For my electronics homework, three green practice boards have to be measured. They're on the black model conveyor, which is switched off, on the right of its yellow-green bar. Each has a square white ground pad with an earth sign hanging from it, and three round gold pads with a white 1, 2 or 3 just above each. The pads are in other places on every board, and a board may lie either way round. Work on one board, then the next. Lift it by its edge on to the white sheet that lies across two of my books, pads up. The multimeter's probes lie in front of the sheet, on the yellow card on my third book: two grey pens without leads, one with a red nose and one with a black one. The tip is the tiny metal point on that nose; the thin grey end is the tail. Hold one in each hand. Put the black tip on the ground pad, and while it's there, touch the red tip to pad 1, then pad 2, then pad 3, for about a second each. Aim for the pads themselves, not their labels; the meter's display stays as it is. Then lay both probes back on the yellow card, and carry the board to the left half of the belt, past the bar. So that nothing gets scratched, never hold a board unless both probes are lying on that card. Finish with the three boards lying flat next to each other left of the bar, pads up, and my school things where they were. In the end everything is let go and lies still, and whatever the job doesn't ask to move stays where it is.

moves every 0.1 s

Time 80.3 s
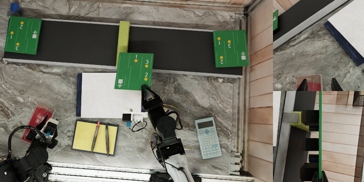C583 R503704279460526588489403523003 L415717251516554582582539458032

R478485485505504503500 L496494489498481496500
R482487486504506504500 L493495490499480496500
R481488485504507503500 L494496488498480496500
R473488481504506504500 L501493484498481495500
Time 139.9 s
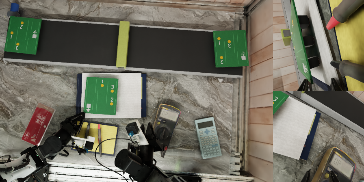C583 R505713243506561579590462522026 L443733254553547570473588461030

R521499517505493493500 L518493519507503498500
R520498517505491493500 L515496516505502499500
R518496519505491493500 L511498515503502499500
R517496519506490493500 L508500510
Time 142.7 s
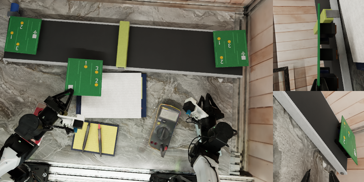C583 R563723272504541591560426531026 L437706277555532577483595473003

R511482519509494494500 L492480524509506495500
R512482519509493493500 L491475527510506495500
R517484520509493493500 L485476536511505495500
R513485517508494494500 L488477529511504496500
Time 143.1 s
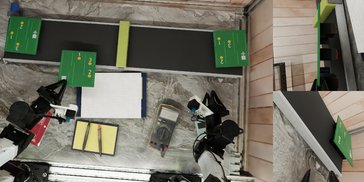C583 R567722274503538592557423530026 L431706284556532577484595472003

R512485518508494494500 L490479527511506496500
R512485518508493494500 L488479528511507496500
R517487519508494493500 L484480534511506497500
R514487516508495494500 L487479528511504497500
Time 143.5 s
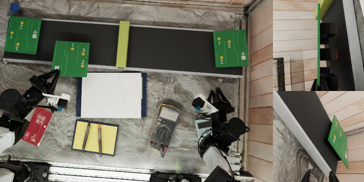C583 R573722277502535594553420529026 L423707295556530577487595473003

R512487516508494494500 L488480526511505498500
R513487517508494494500 L487482528510506498500
R517487518508494493500 L481484535509506499500
R513488516507494494500 L484485528509504499500
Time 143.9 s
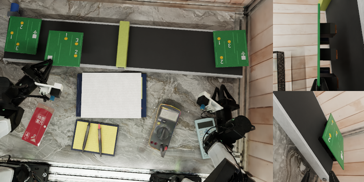C583 R578722280501532595549417527026 L417705305557527577488596475003

R514489516507494494500 L485488525509505499500
R516490517507493493500 L486493525508506499500
R518491517507494493500 L485495528507506500500
R521491518507493492500 L484499526508504500500
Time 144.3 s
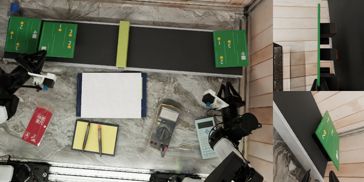C583 R583722283500529596545415526026 L411707312559526577489596475003

R521491518507493492500 L489502519508504500500
R517491517507493493500 L496503511507504500500
R514493515506494494500 L500505505507504501500
R511494513506494495500 L501501503508504501500
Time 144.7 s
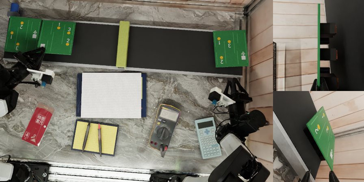C583 R590722287498526597539411524026 L408712317559526576490596475003

R512494513506494495500 L501500503509503501500
R511493512505495495500 L501501502508503501500
R508492510505495495500 L500498502508502501500
R506493509504495496500 L500498501508502500500
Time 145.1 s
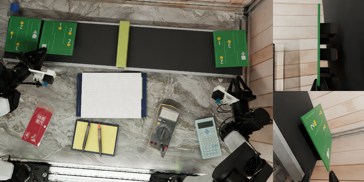C583 R593722289497523597536410523026 L408715317560525576489597476003

R506495509504496497500 L500499501508502500500
R508496509504496497500 L500502500507502500500
R508496510504496497500 L500503499505502500500
R506495509504496497500 L500500498505502500500
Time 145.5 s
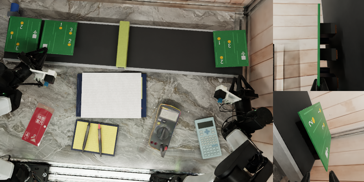C583 R595722290496522597534409522026 L408716318560524576489597478003

R503494507503497497500 L500498498505502500500
R501494506503497498500 L500498498505502500500
R501495506503497498500 L500498498505502500500
R501495506503497498500 L500498498504502500500
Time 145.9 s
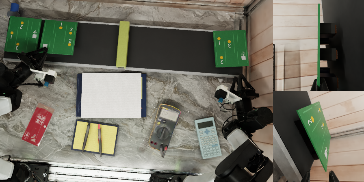C583 R596722291496522598533408522026 L408717318560523576489597479003

R501495506503497498500 L500497497504502500500
R501495504502498499500 L500497497504501501500
R500497502 L500499497
L500501498
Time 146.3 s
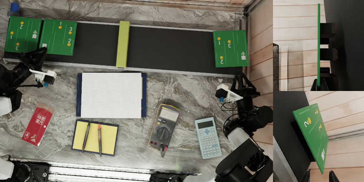C583 R596721292494520598532408521026 L408715317561520577489598483003

hold
hold
hold
hold
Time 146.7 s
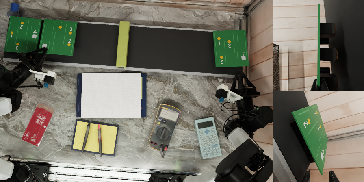C583 R596720292494520598532407521026 L408715317561520576488598484003

hold
R500502503500500495500 L500510498
R500504506500499490500 L500518495
R499506510500498483500 L499522495499500500514
R499507513501498478500 L498520496499500500507
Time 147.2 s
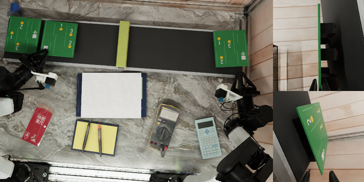C583 R597722293494520598526406521026 L408718316561519577488598485006

R498507517501498477500 L498519497498500500514
R497507520501498478500 L499513497498500500508
R498505522501499484500 L500507498499500500514
R499504524500500489500 L500505498499500500508
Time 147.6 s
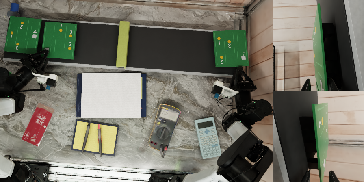C583 R596724299494520598506402520026 L408722316561519577488598485025

R499503523500501493500 L496505494
R498503523500501496500 L493506489497500500500
R498505517 L487505481496499499500
R499506512 L484499477496499499500
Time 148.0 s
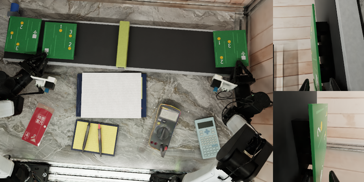C583 R596724305494518598501402519026 L405724312561521577489598483027

R499505507 L486484473495497497500
R498504504 L489469472495495495500
R497504503 L495472480496496495500
R497504503498501500494 L498477479490493491506
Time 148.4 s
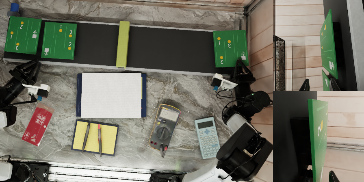C583 R597724306494518598501402518025 L402714304558517579491599485028

R496502504498501500494 L498484476484490488506
R496502504498501500488 L498491477483490489500
R497498504498501500488 L501494479484489489500
R499494504498501500490 L505505479481487488500
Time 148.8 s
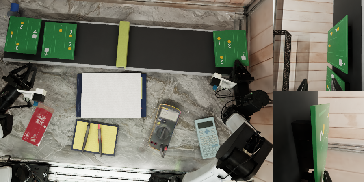C583 R596725306494520598501402520009 L401706298554517583502598479032

R499486504499501500493 L508516473478486487500
R499478504499501500495 L507515473479485487500
R498467500499501501495 L504515476481484487500
R497463495497501502500 L503517477481483487500
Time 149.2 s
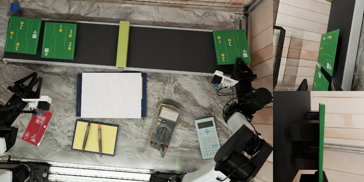C583 R596720307495520598500402520003 L406707289548522585515593467032

R498467494498501502500 L500516484484486490500
R494457492 L499515484484486491500
R490450489501501499504 L500515483484485491500
R490456489 L500515483486487492500
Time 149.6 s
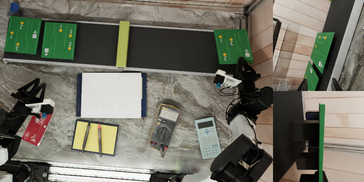C583 R595714306494523597503403523003 L408708284543526587525589461032

R480461486502501498500 L500515482486487492500
R469471484 L498517482485486492500
R466481484 L498516482486487493500
R461482485 L499516482486488493500
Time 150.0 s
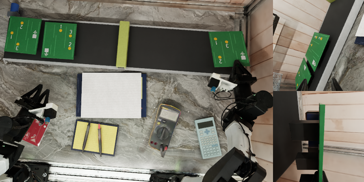C583 R587707302494524597503403524003 L411708278538528588536583457032

R461480485504500498500 L497518483485487493500
R458481483504501498500 L498519481485487494500
R469479488506501497500 L496517486487489496500
R471475489507501497500 L494518486487488496500
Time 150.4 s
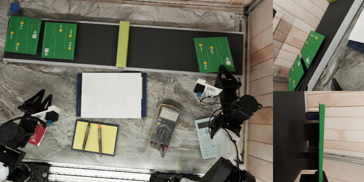C583 R574708297492527596503404528003 L413709274535532588544577454032

R470475488508502496500 L495519484487488496500
R462476485508502497500 L498517481487488495500
R469476489508501497500 L496515484489490496500
R472475489508502497500 L493516485489488497500
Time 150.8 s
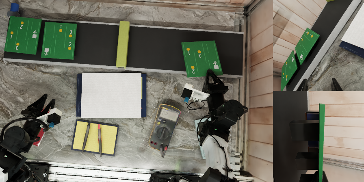C583 R563707293491528596502404528003 L415710270532536588552571452032

R472476488508503497500 L493517484488488497500
R463478484508503498500 L497516481488488496500
R470478489508502498500 L494514485490489497500
R473477489509503499500 L493513486490488497500
